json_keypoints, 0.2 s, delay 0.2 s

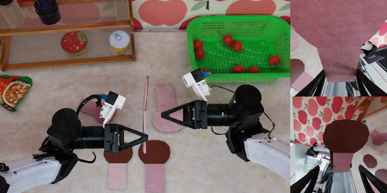R 282 -55 228, 1 100 -1, 41 -1 -91, 93. L 238 10 196, 2 -100 -3, -37 -4 93, 68. Camera 0 1 848, 48 0 -88, -1 -100 0
{"right": {"points": [281.4, -175.1, 229.6, 259.0, -54.4, 280.1, 305.4, -55.8, 176.7]}, "left": {"points": [236.1, 129.6, 200.4, 221.9, 8.0, 237.4, 254.3, 11.3, 155.2]}}

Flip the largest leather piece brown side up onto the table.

{"right": {"points": [281.5, -175.1, 229.5, 259.1, -54.5, 280.1, 305.3, -55.7, 176.7]}, "left": {"points": [236.2, 126.1, 210.3, 219.3, 5.9, 245.1, 251.4, 6.2, 174.0]}}
